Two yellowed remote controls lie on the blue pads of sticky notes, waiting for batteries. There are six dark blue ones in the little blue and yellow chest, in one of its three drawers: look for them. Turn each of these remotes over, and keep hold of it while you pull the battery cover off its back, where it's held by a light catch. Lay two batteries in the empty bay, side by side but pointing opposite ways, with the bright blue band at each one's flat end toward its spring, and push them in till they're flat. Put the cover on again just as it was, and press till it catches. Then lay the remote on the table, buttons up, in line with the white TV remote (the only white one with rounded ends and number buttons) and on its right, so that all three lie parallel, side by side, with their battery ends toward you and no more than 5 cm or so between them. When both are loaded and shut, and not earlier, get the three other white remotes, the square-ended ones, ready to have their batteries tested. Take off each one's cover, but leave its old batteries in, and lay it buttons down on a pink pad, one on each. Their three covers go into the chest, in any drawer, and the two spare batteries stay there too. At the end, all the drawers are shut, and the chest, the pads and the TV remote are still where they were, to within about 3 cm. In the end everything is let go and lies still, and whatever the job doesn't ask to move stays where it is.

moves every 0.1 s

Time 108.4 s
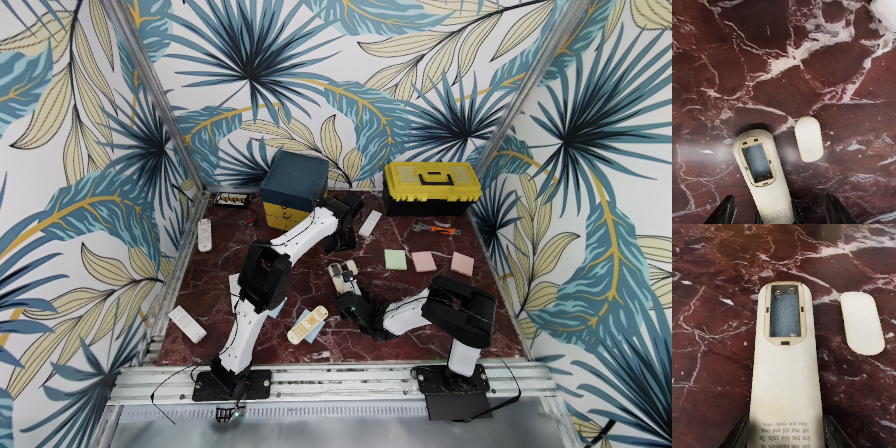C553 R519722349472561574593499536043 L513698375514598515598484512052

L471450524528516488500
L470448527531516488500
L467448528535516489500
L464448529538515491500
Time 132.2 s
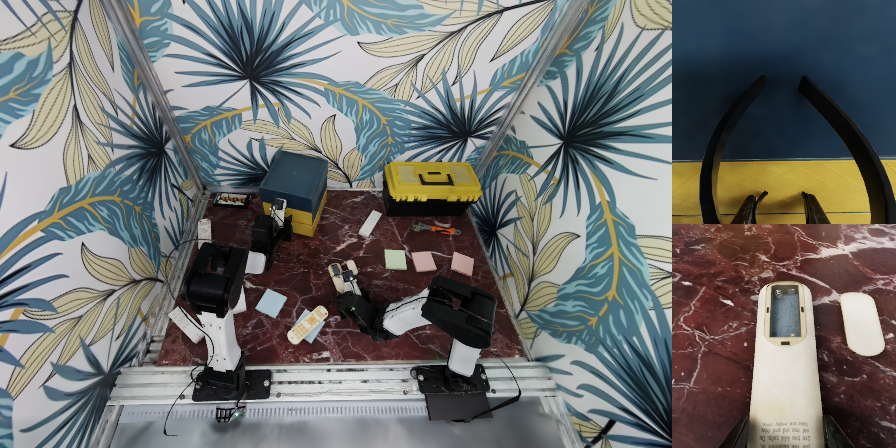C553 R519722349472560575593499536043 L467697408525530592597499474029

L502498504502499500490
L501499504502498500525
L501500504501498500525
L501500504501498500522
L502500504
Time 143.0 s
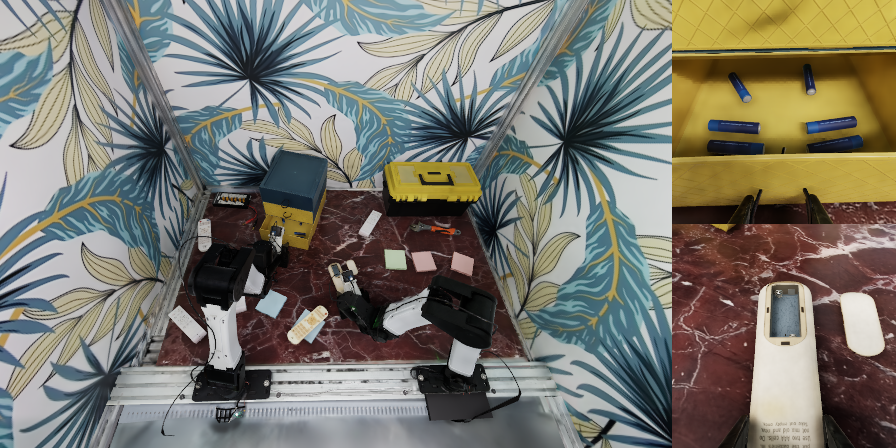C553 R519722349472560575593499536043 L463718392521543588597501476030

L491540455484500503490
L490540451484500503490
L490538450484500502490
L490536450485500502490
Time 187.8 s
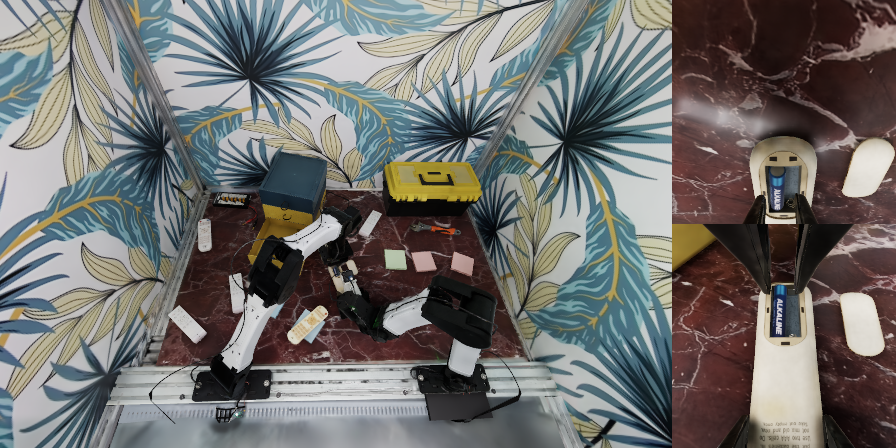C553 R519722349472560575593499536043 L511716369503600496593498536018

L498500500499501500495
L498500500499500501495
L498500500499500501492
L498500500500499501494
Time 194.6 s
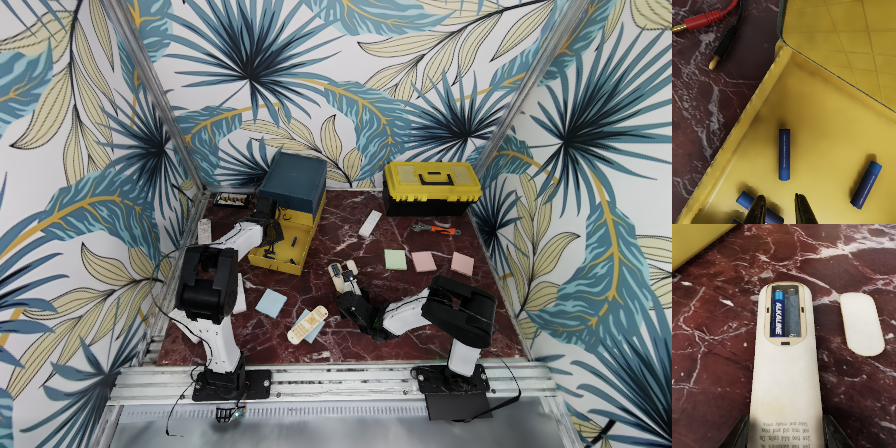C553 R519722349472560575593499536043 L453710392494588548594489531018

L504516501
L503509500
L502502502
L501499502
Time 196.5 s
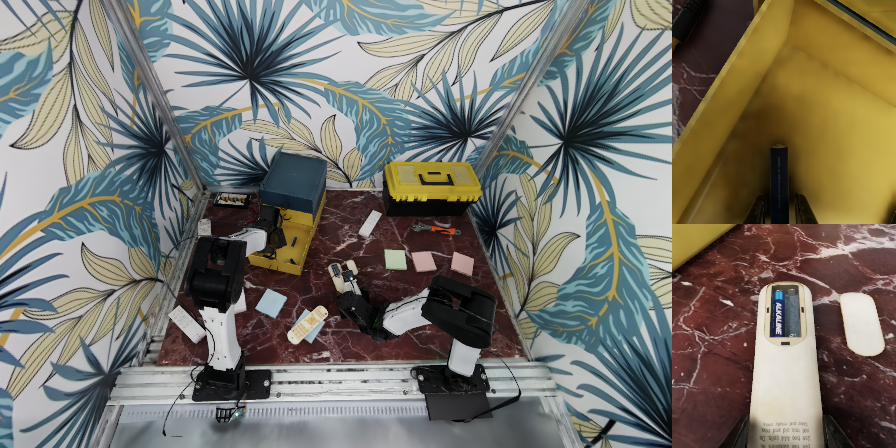C553 R519722349472560575593499536043 L454721395496587548595488529018

L499504497
L499504497
L499504497
L500504497
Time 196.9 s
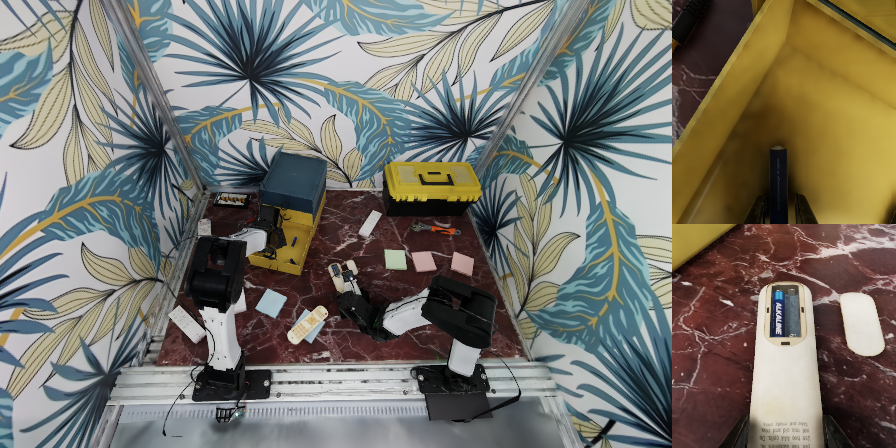C553 R519722349472560575593499536043 L454721395497587549595487529018

L499504497
L499504497
L499504497
L499504497
L499504497
L500504497
L500504497498500501495
L499504497498499501495
L500504497498500500492
L501503497498500500493
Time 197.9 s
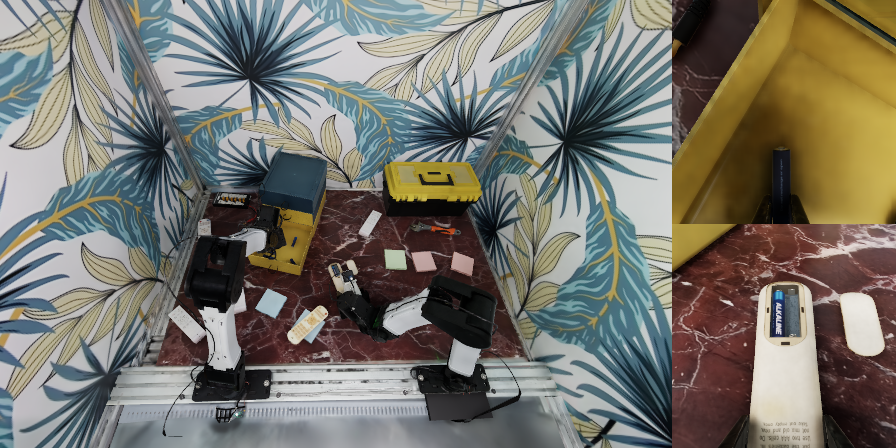C553 R519722349472560575593499536043 L454721395496587549595488530010

L501503497498500500495
L501503497498500500495
L501503498498500500495
L501502498498500500495
L499491497498500500505
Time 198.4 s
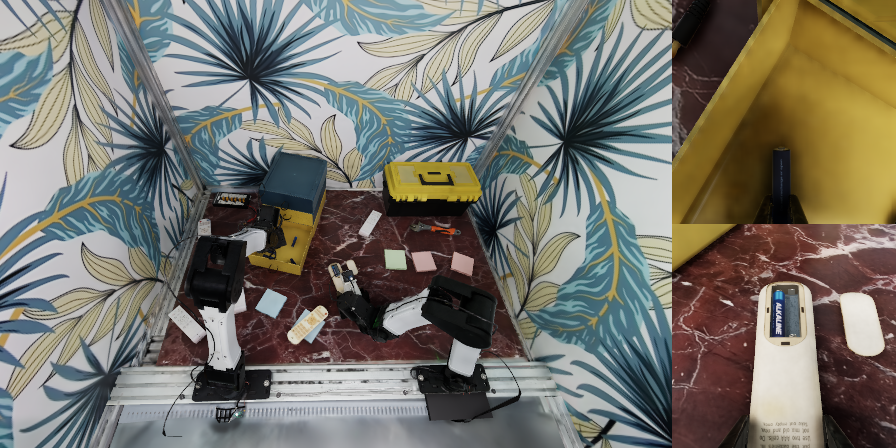C553 R519722349472560575593499536043 L454721395496587549595488530009

L497481496
L495469496498499500500
L494458498500498499500
L495453497504493497500
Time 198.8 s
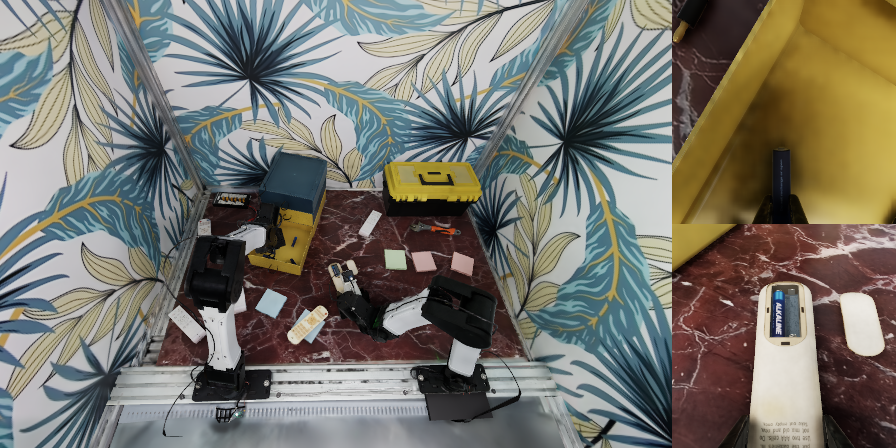C553 R519722349472560575593499536043 L453720391495591541595491531009

L496449497509488495500
L503440491512483494500
L509435482513480494500
L521426473510483495500
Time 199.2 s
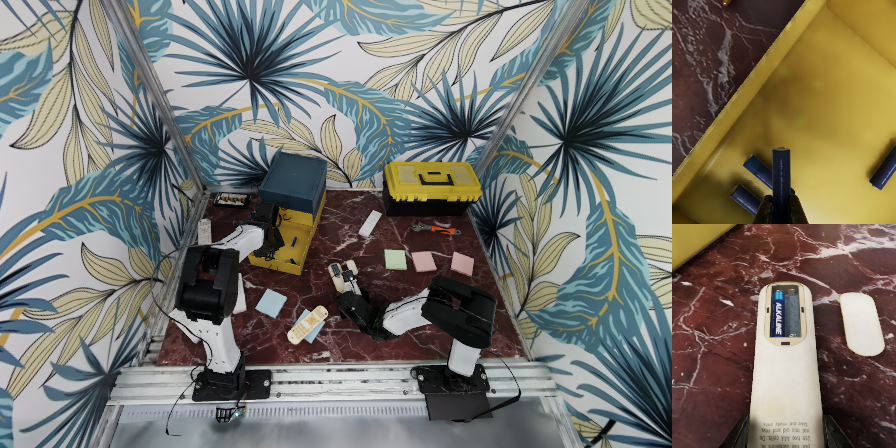C553 R519722349472560575593499536043 L454712383494592538589488543009

L532421467507487496500
L541424466504493497500
L545428467501496498500
L551441470498500498500
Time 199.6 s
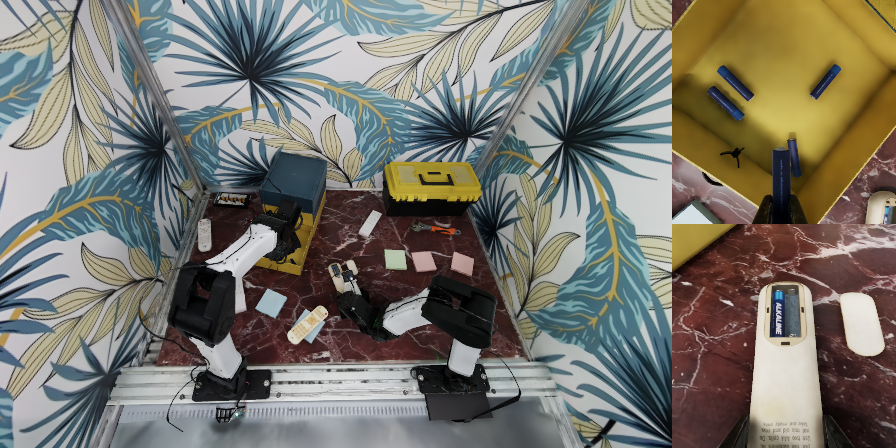C553 R519722349472560575593499536043 L471696371496594533589488545009

L555453471495501498500
L558466476493502497500
L562479481491503497500
L563494487491503497500
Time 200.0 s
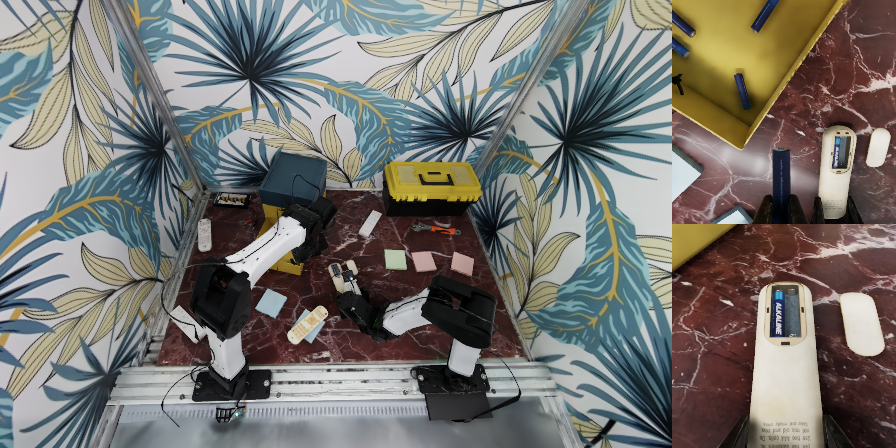C553 R519722349472560575593499536043 L492691364498598522592493539009

L563500491491502496500
L560513500494501495500
L557522508496500495500
L541531511500500496500
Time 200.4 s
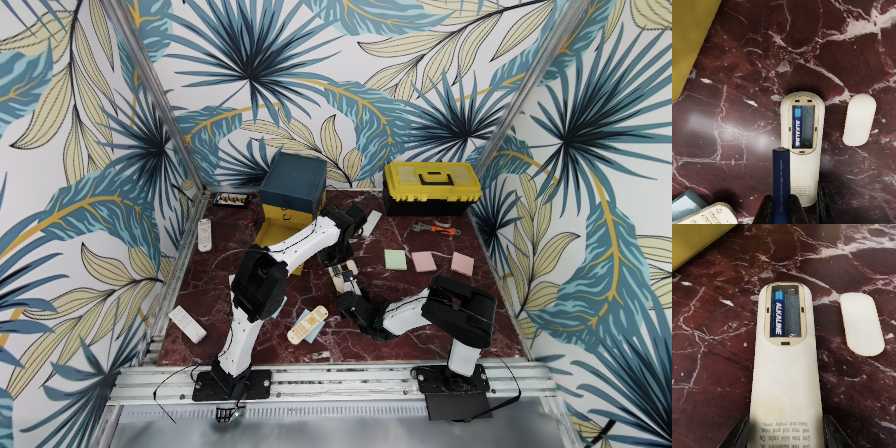C553 R519722349472560575593499536043 L510702363497600508593500536009

L530535512503500497500
L515523509504500497500
L508512508505499496500
L507499508506499495500
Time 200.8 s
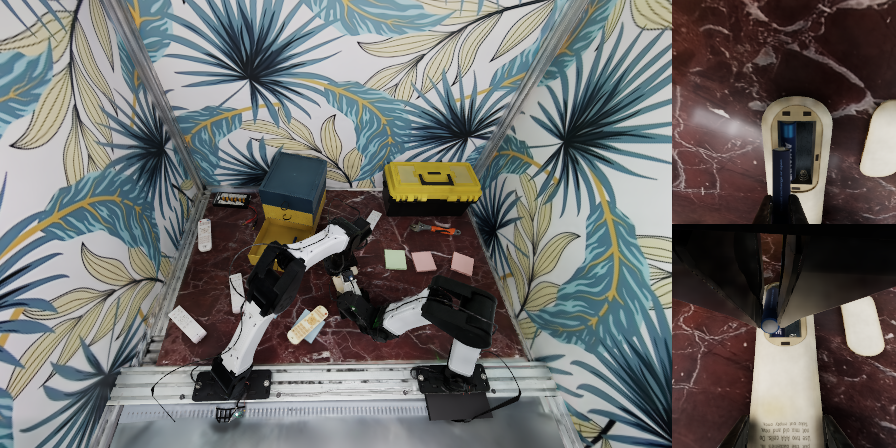C553 R519722349472560575593499536043 L512715362494600504593504535009

L509490510507499495500
L508487509506499495500
L507486508506499496500
L507486508506499496500
L507486508506499496500
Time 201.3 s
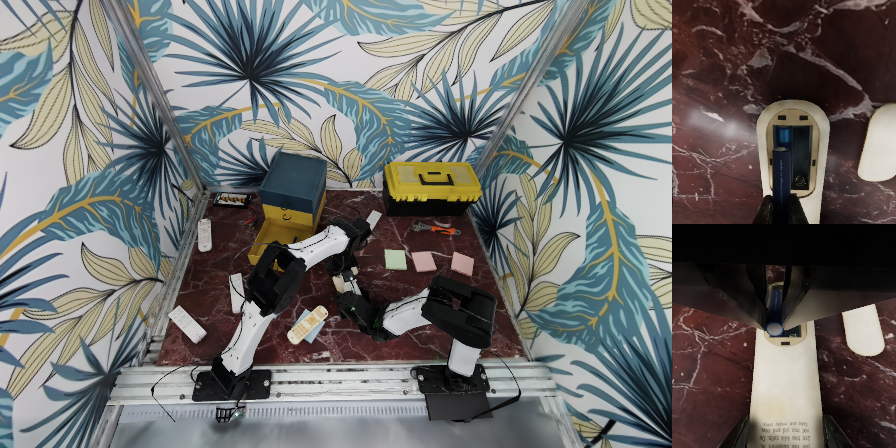C553 R519722349472560575593499536043 L512716362495600505593503536009

L507486508506500496500
L506487507505500496500
L504487506505500497500
L502487505504500498500
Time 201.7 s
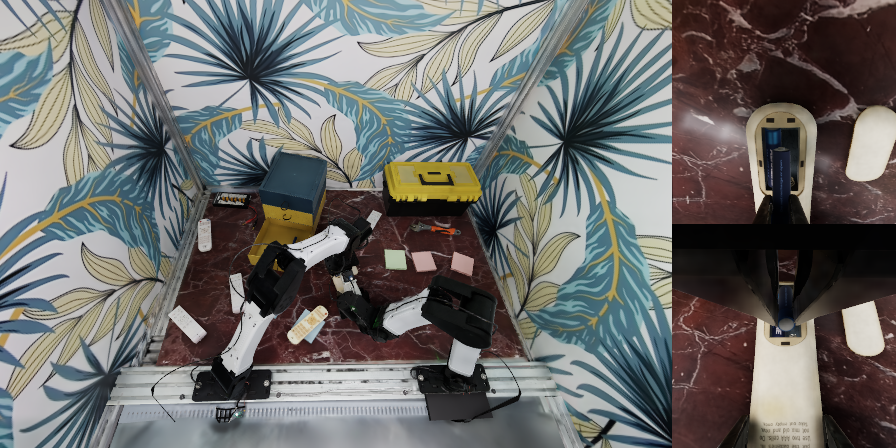C553 R519722349472560575593499536043 L514715363497600507593500536009

L501489503503500498500
L500493502
hold
L499502500
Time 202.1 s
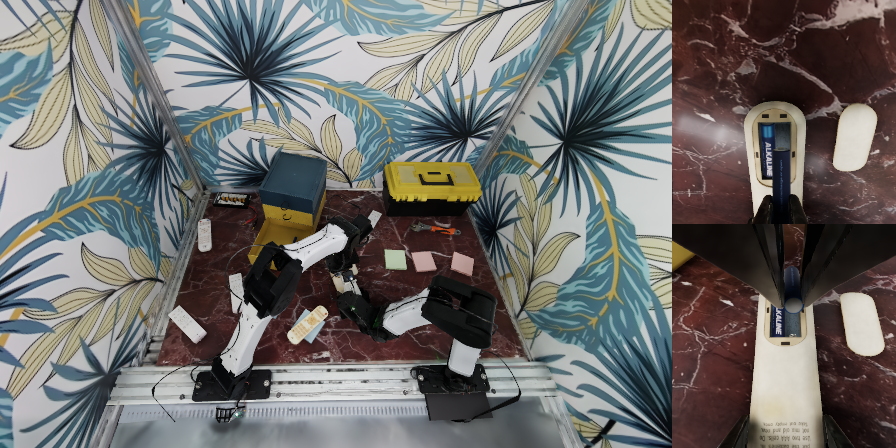C553 R519722349472560575593499536043 L514712364499599510593498536009

L499502500
L499502500
L499502500
L499502500
L499502500
L499502500
L499502500
L499502500
L501509502500500500500
L504516505501500499500
L502519505
L498521503499500501500
L497519503
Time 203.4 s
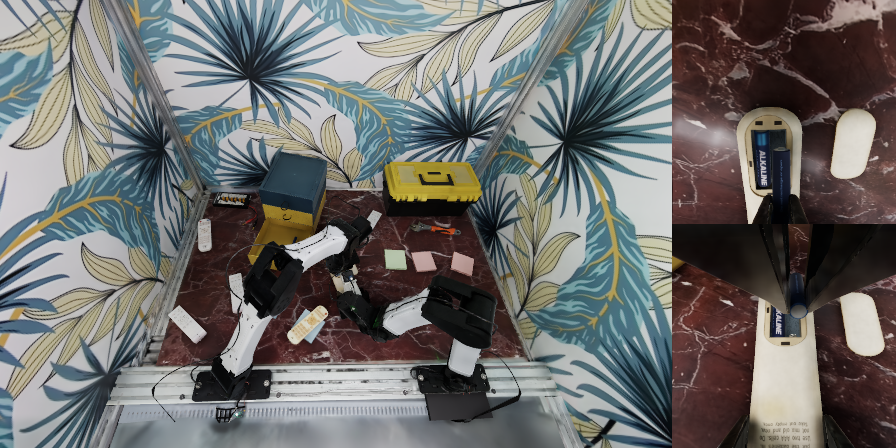C553 R519722349472560575593499536043 L515714365500599511593496536009

L496516504
L496514503
L496513503
L497512502
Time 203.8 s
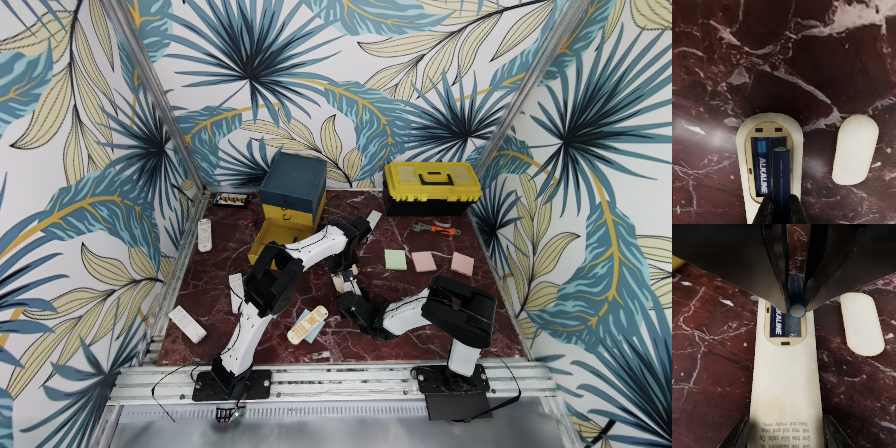C553 R519722349472560575593499536043 L515715366500599511593496536009

L497512501
L497512501
L497512501
L498511500
L498507500
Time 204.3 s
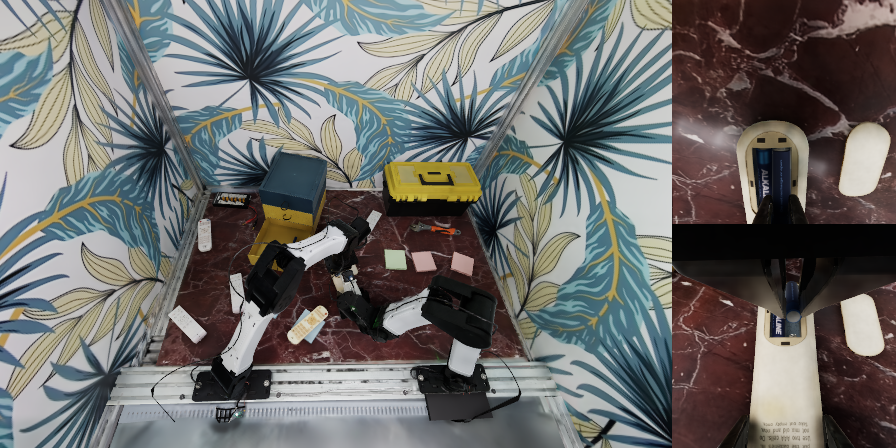C553 R519722349472560575593499536043 L514717366499599510593498536009

L500503500
hold
hold
L500501500500500501514
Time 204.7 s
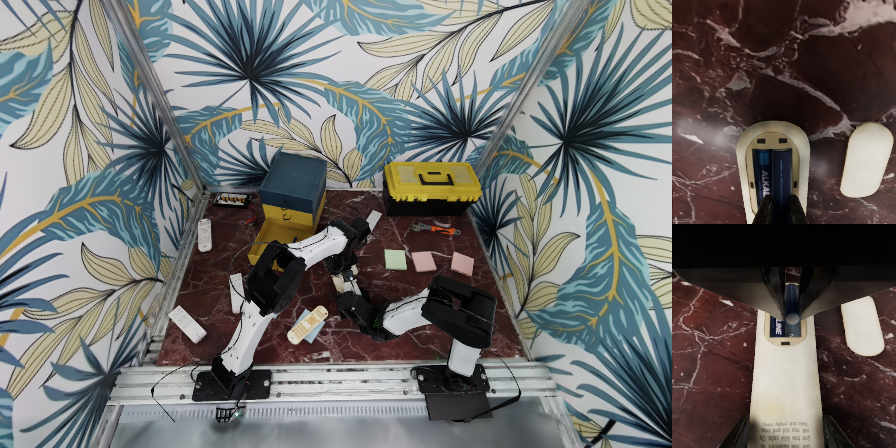C553 R519722349472560575593499536043 L514717366499600510593498536011

L500501500500500500508
hold
hold
L500498500
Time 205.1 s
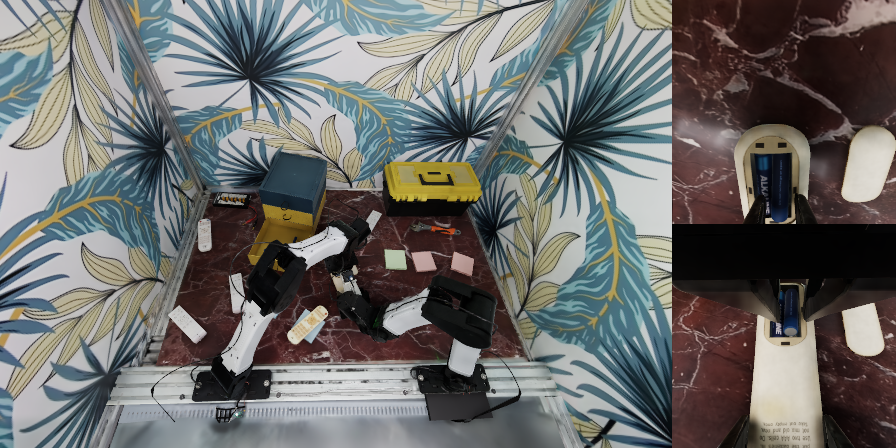C553 R519722349472560575593499536043 L514718366498599510593498536018

L500498499
L500498499
L500492494494500499500
L499486488489500498500
L501489492491500498500
L503496497495500498500
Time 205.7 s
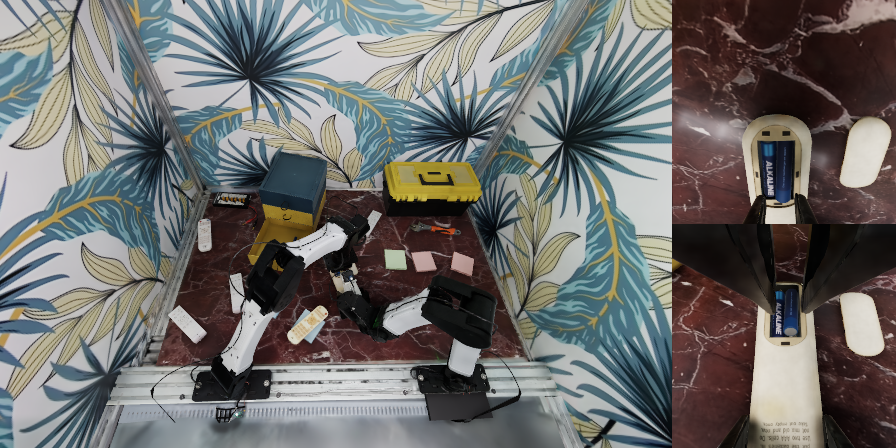C553 R519722349472560575593499536043 L513715365499600506593499536018

L502502497497500499500
L503503497497500499500
L503501497
L503501497
L503501497
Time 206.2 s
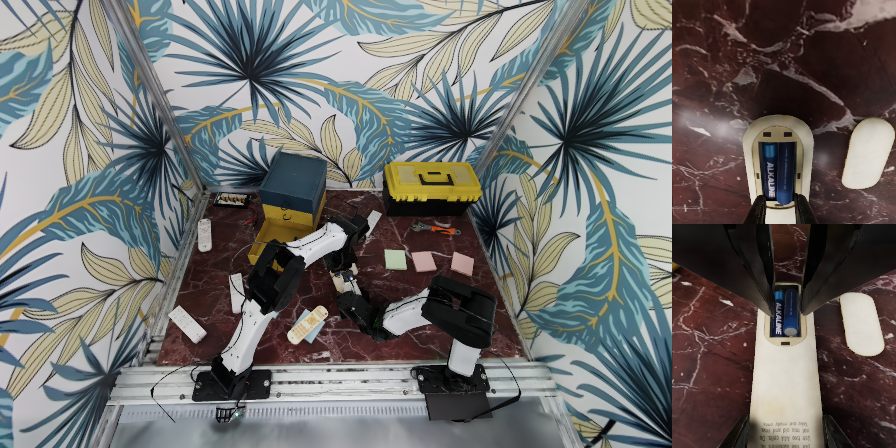C553 R519722349472560575593499536043 L513716365499600505593499536018

L503500497
L502500498
L502499499
L502498500
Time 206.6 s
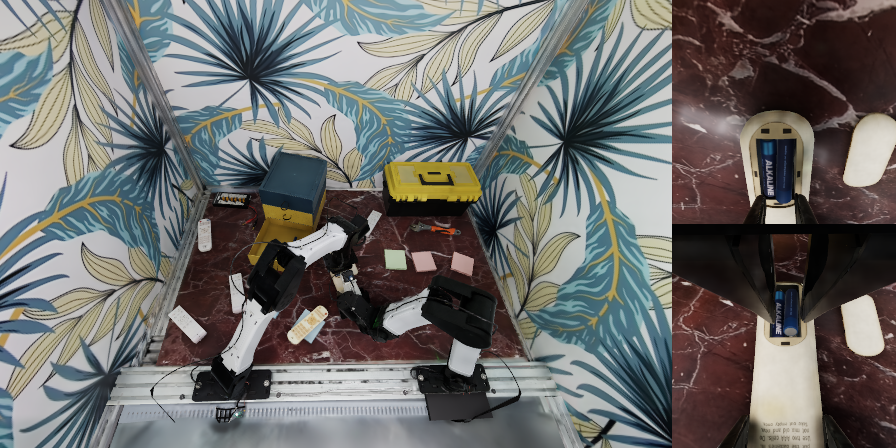C553 R519722349472560575593499536043 L514716364500600503593499536018

L501498501
hold
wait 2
L500500500501500500495
L500500500501500500495
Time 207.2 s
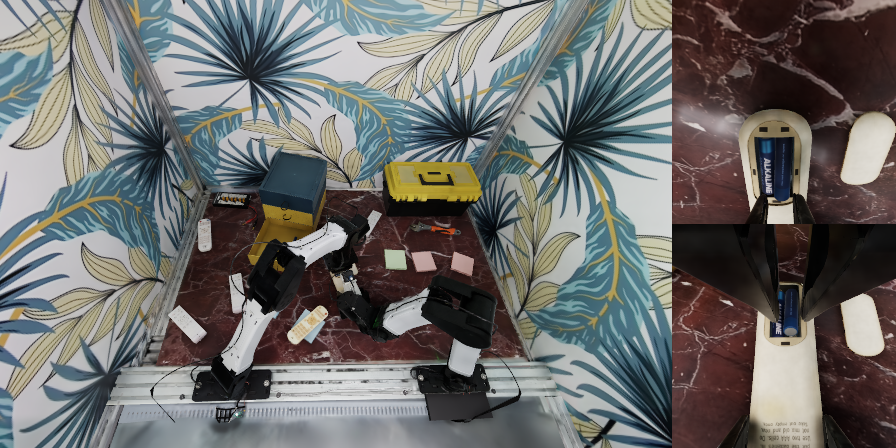C553 R519722349472560575593499536043 L514716364500600503593499536014

L500500500501500500492
L500500500501500500494
L500500500501500500495
hold
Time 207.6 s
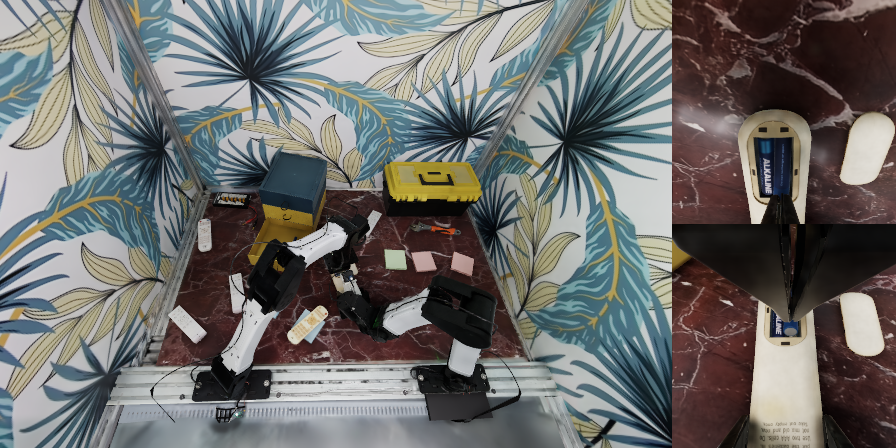C553 R519722349472560575593499536043 L514716365500600503593499536001

hold
hold
hold
L500498500
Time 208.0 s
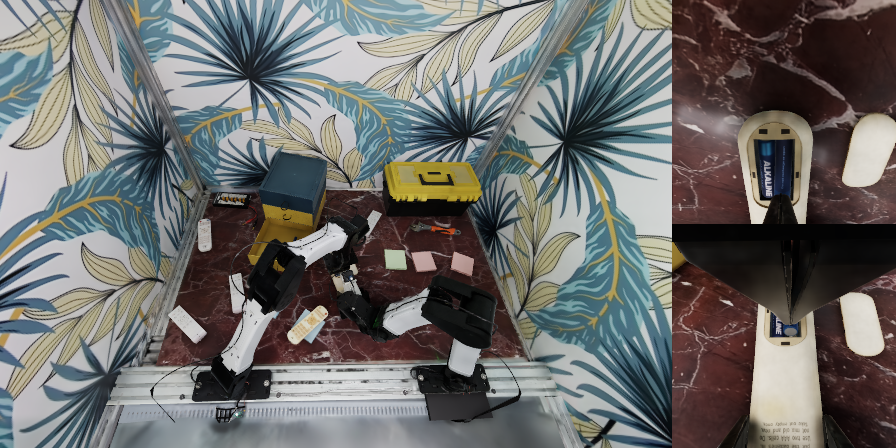C553 R519722349472560575593499536043 L514717364500600503593499536000

L501503503
L502509505503500499500
L498516507503500501500
L494522507502499503500
L491527502499499504500
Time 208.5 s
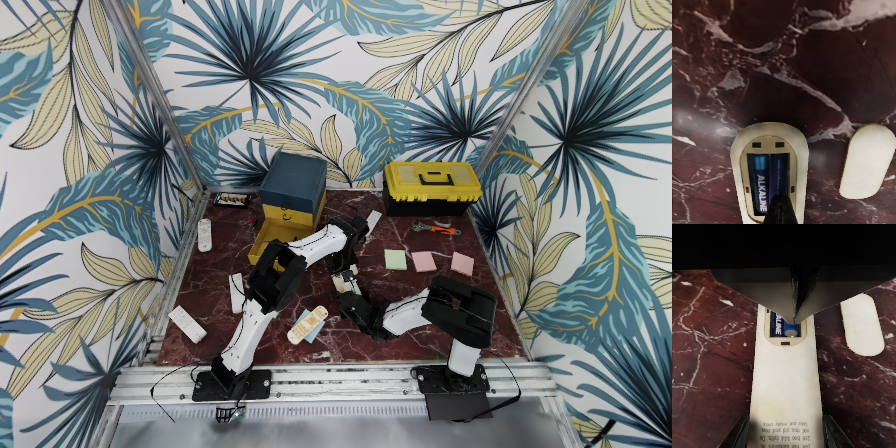C553 R519722349472560575593499536043 L514718366501600506593497536000

L488536495495499506500
L486543489492500507500
L483548485490500509500
L483548485490500509500
L483547485490500509500
L488529488492500506500
L494511490494500503500
L496501490494500503500
L497492490495501502500
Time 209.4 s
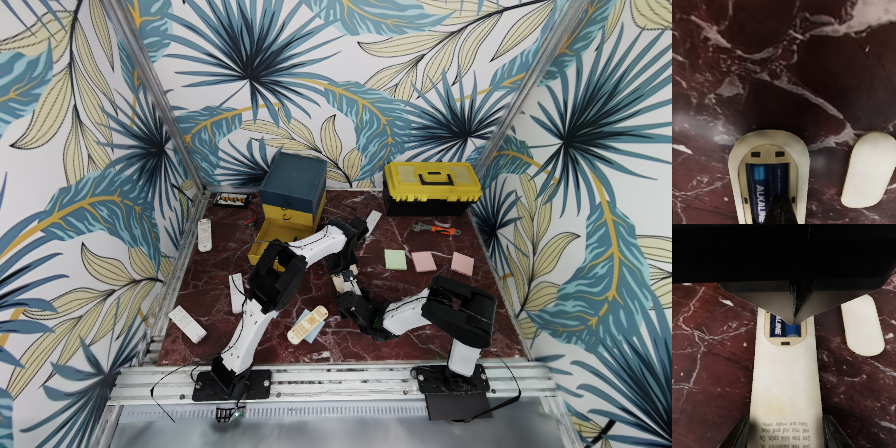C553 R519722349472560575593499536043 L514720366500600506593498536000

L498484491495501501500
L502476497498501499500
L504477500
L504483499
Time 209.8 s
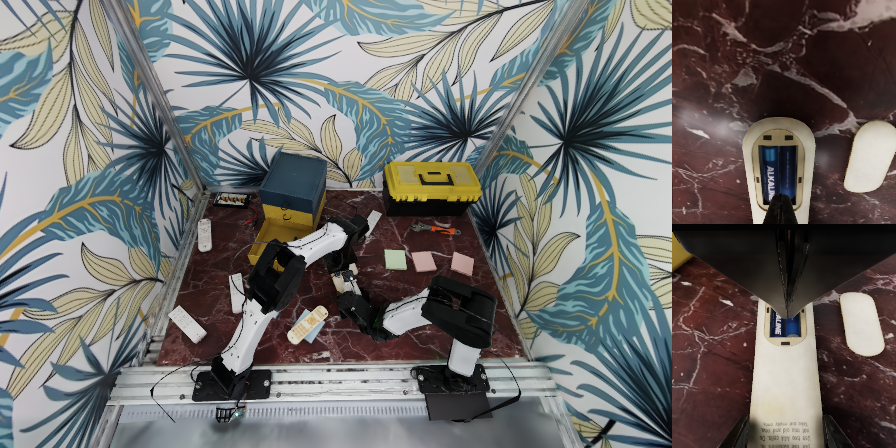C553 R519722349472560575593499536043 L513716365499600504593500536000

L502488497
L502488498
L503488499
L503488499
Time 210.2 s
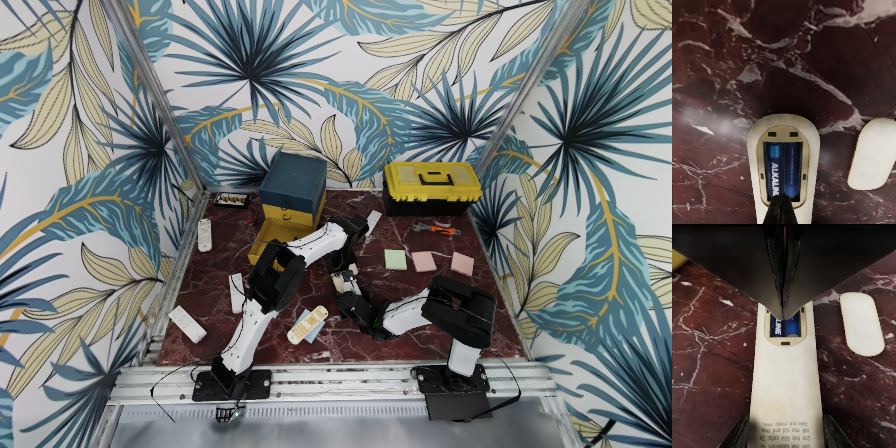C553 R519722349472560575593499536043 L513716365498600503593501536000

L504489500
L503490501
L502493501
L501496500
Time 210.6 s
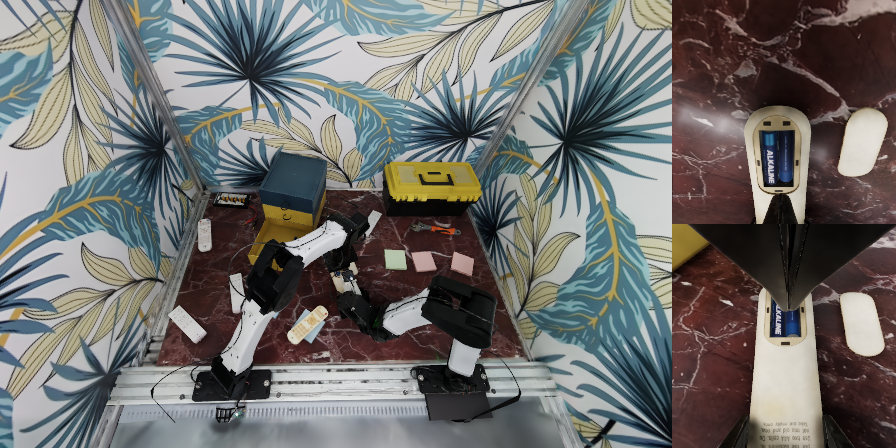C553 R519722349472560575593499536043 L514713365500600503593498536000

L501500500
hold
hold
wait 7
L499496498497499504540
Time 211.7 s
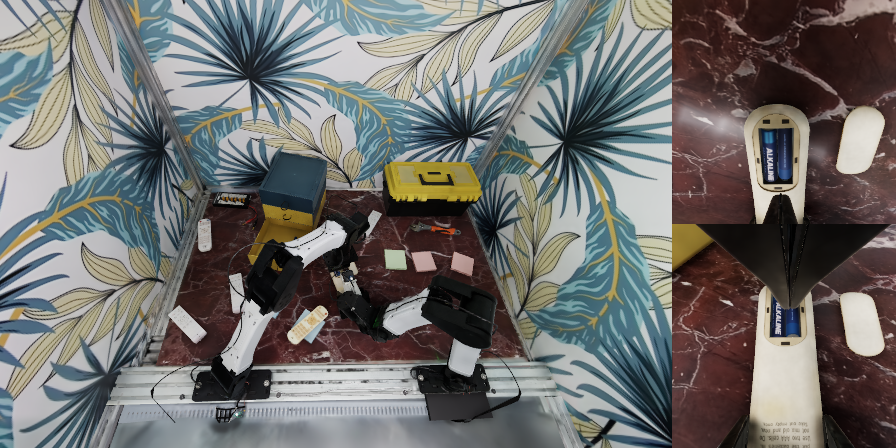C553 R519722349472560575593499536043 L514713365501600503593498536009

L498491495494499507540
L504488498494500508526
L507495497493500510505
L514509499494500509500
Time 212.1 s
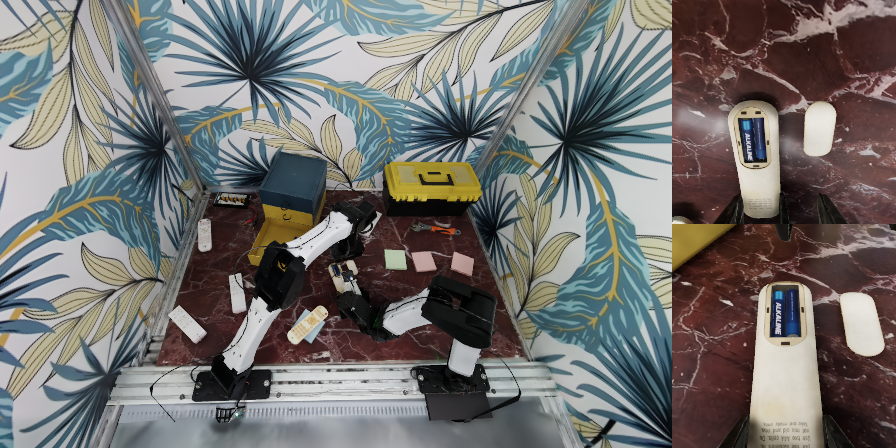C553 R519722349472560575593499536043 L519704369501600505594497535044

L519519503496499507500
L521533507498498504500
L523543511500497501500
L510543504498498503500
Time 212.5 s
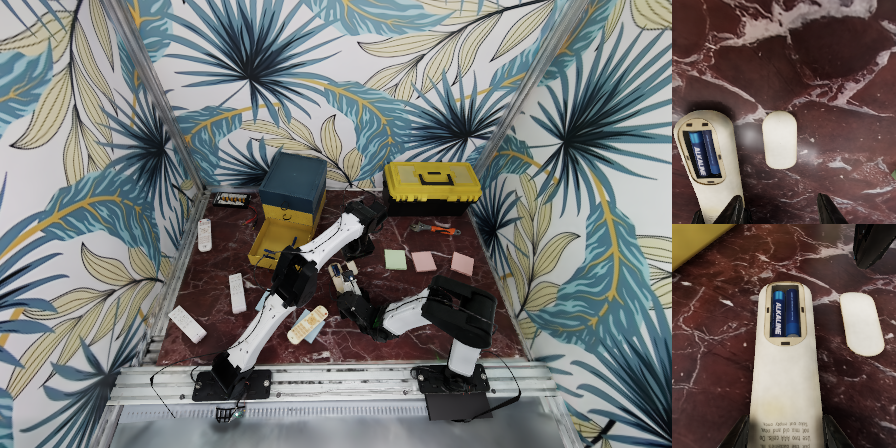C553 R519722349472560575593499536043 L527710373501600505594497535044

L501538498497498504500
L497526496498499504500
L497520495498499504500
L499513498
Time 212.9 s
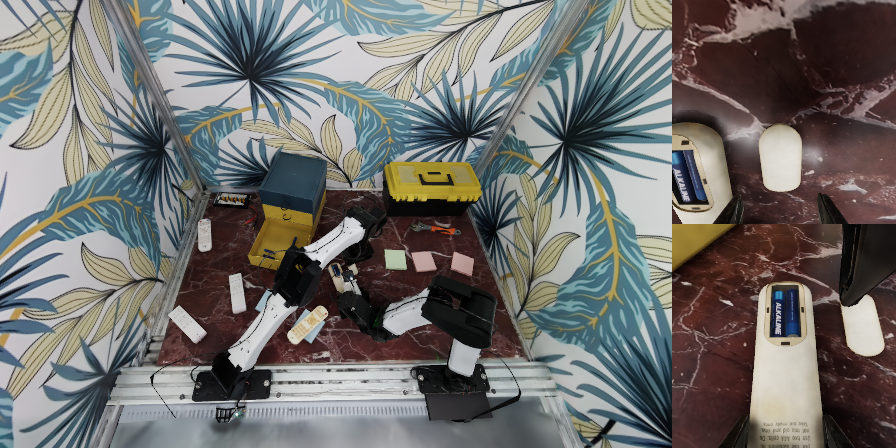C553 R519722349472560575593499536043 L527715372500600503594499535044

L499510499
L499510498
L499510498
L499510498
L498510498
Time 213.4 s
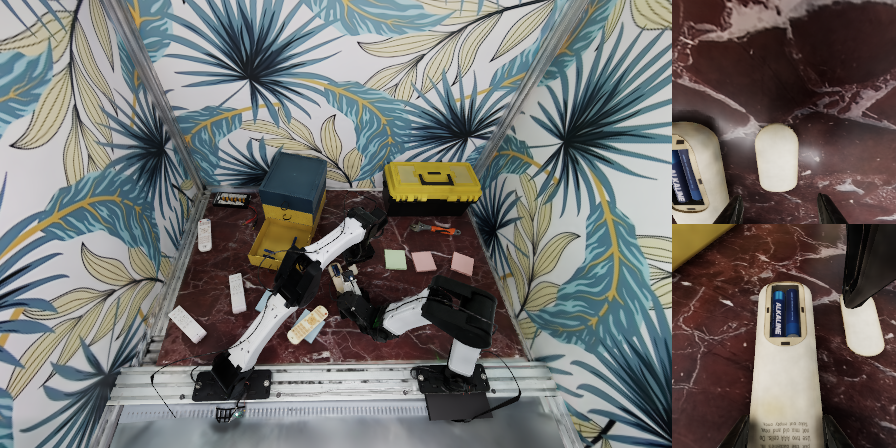C553 R519722349472560575593499536043 L528715372500600504593499536044

L497509499
L497509499
L497507499
L498504499
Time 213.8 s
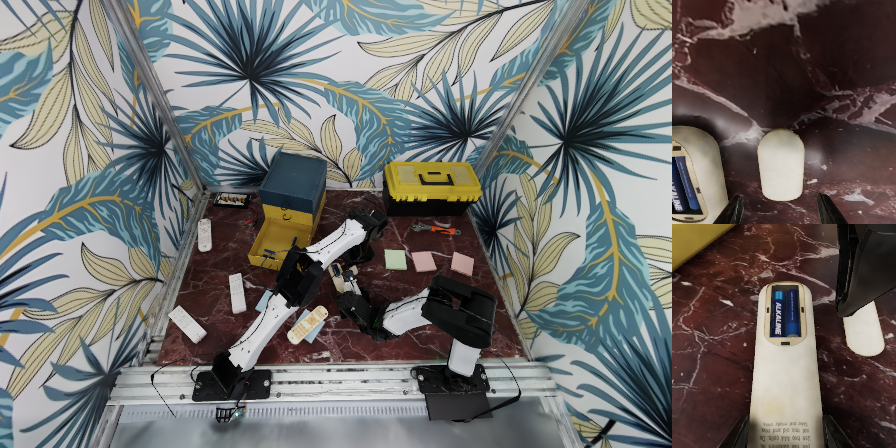C553 R519722349472560575593499536043 L527718372497600503593501536044

hold
hold
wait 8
L502507503501500498500
L504516506502500497500
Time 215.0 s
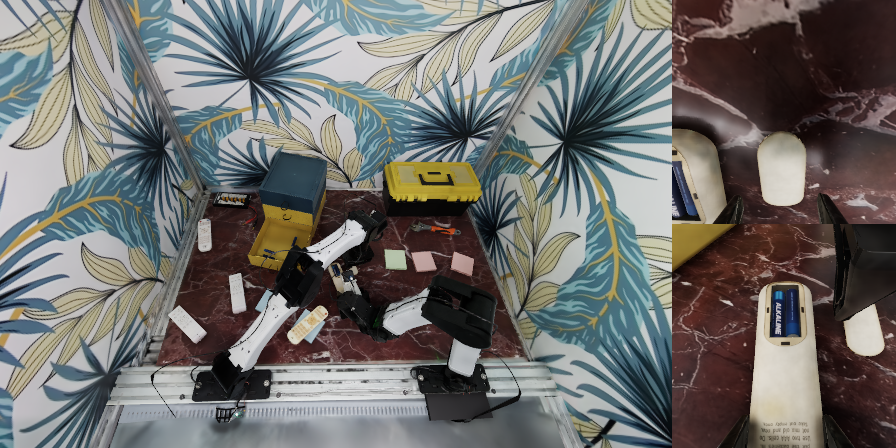C553 R519722349472560575593499536043 L527720371497600502593502536044

L502517504501500499500
L502510502501500499500
L502503503
L500503501
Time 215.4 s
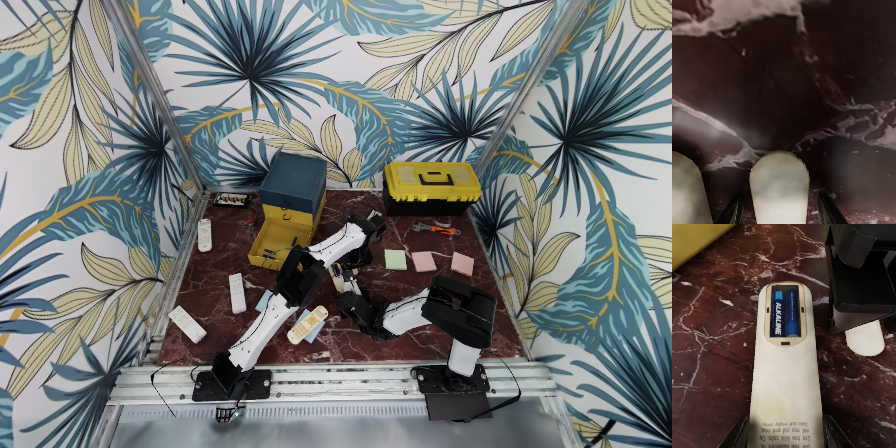C553 R519722349472560575593499536043 L527723372498600503593501536044

hold
hold
L500501500500500500495
L500501500500500500495
L499501500500500500490
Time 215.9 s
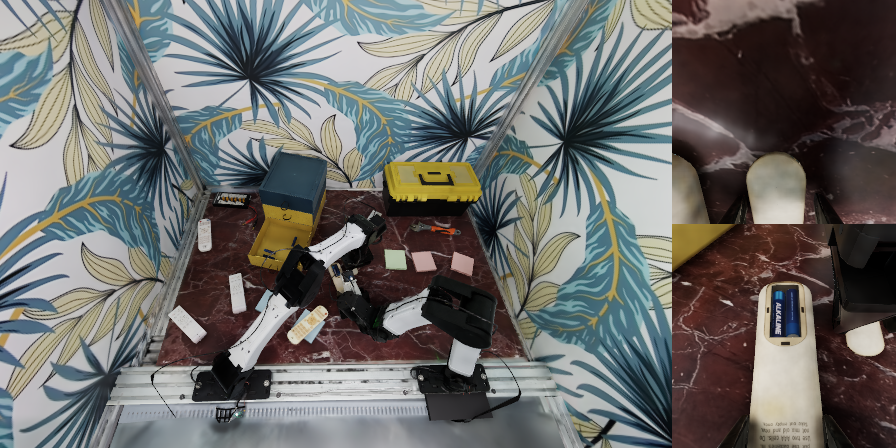C553 R519722349472560575593499536043 L528723372498600503593500536038

L499501499499500500490
L498501498499500501490
L497501498499500501490
L497501498499500501490
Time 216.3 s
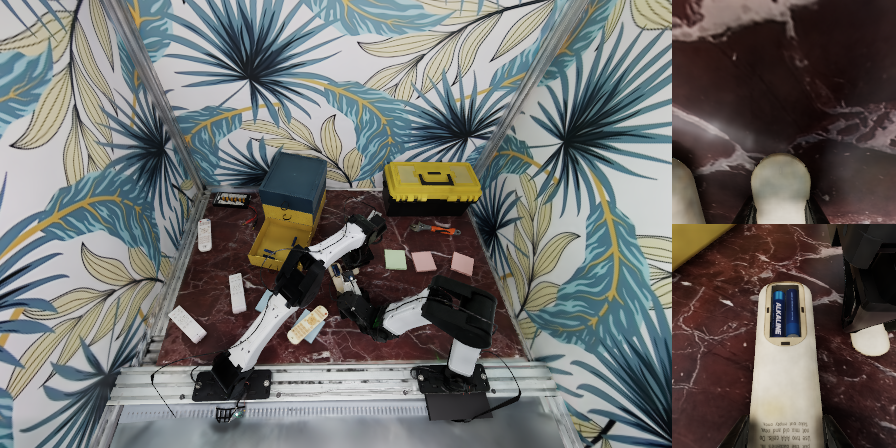C553 R519722349472560575593499536043 L528724372499600504593500536028

L497501498499500501490
L497501498499500501495
L497501498499500501495
L495486495498501502495
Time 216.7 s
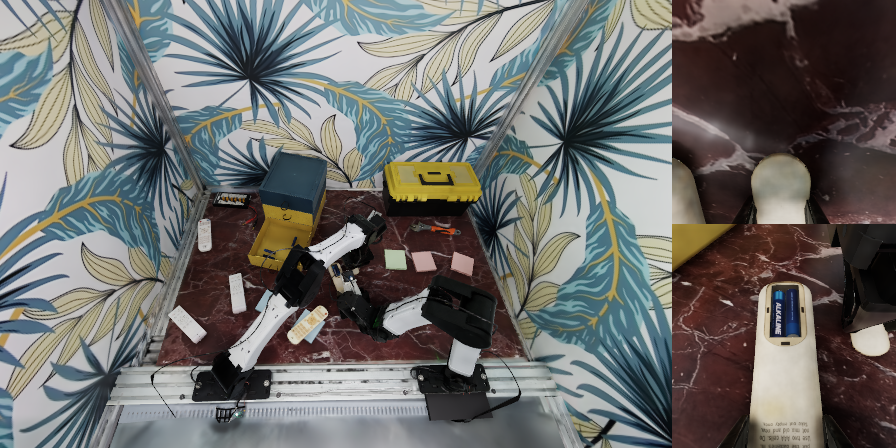C553 R519722349472560575593499536043 L528723372499600504593500536028

L494470492496501503505
L493461494497501500500
L497457501501501494500
L489470499501502491500
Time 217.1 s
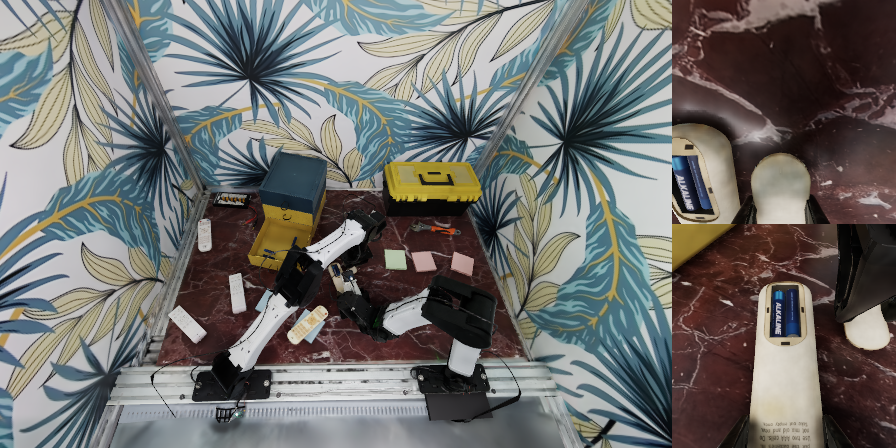C553 R519722349472560575593499536043 L524719369495600499593505536028

L484470500502502487500
L482472502504501486500
L484477505505501485500
L492486505504501489500
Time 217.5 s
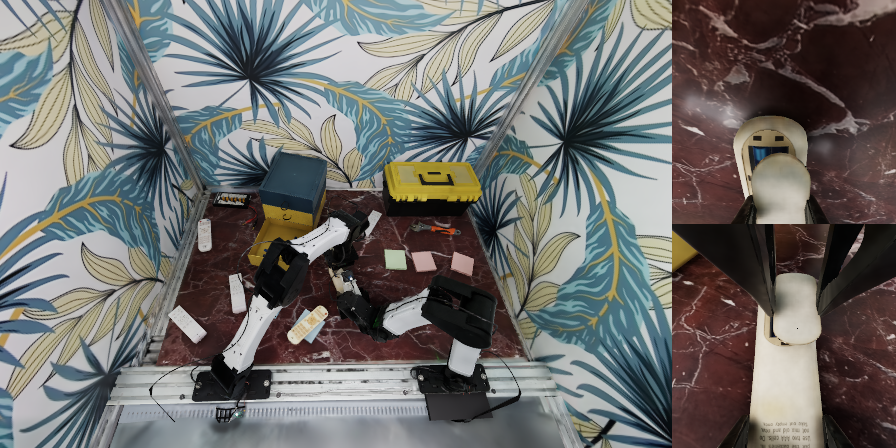C553 R519722349471560574593498537043 L513716365499600495593503536028

L495495503502500494500
L506494506503501494500
L507493503502501496500
L504491501501501497500
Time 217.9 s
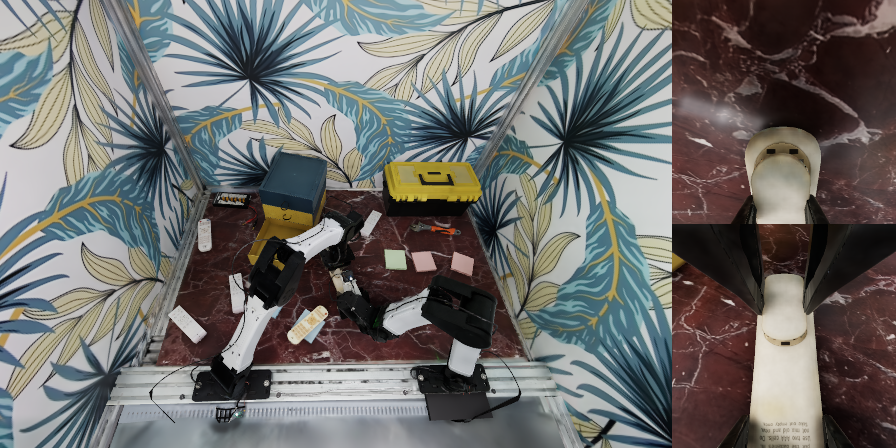C553 R519722349471560574593498537043 L512718366502600496593500537028

L503490501
L503490501
L503490501
L503490501
L503490501
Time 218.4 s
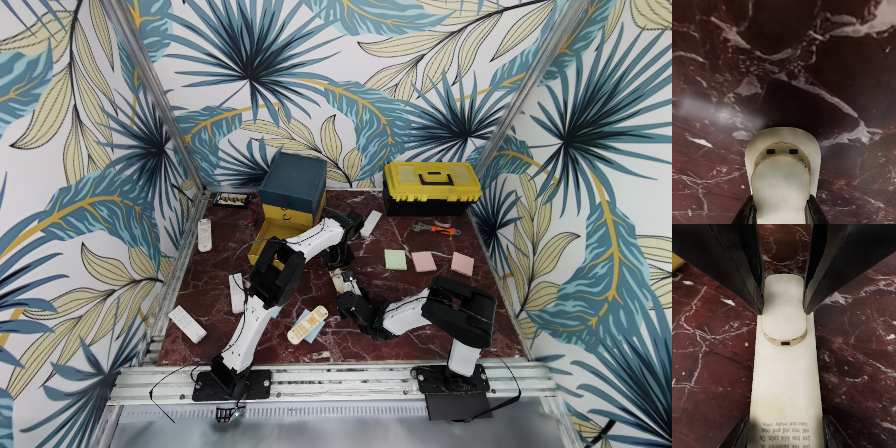C553 R519722349471560574593498537043 L512718366502600496593500536028

L503490501
L503491502
L504493504502500498500
L504495505503500498500
